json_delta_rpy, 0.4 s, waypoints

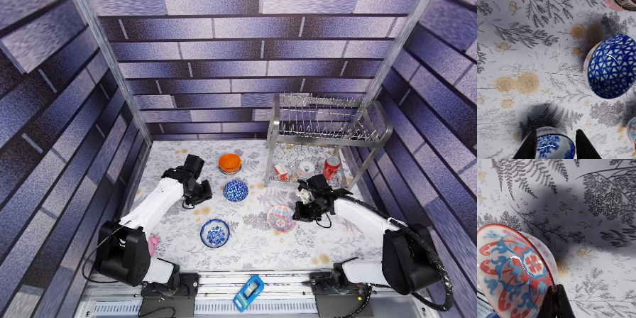R 227 -178 72, 12 41 -90, 4 -91 -41, 4. L 285 191 137, 24 -23 -94, 25 -92 29, 37. Camera -130 56 884, 64 0 -77, -1 -100 -1

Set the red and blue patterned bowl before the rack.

{"right": {"position": {"x": 43.2, "y": -25.9, "z": 24.2}, "rotation": {"roll": 2.8, "pitch": -3.7, "yaw": -6.2}, "grip": 0.00}, "left": {"position": {"x": -55.0, "y": 16.7, "z": -13.8}, "rotation": {"roll": -0.6, "pitch": 1.2, "yaw": -10.2}, "grip": 0.41}}
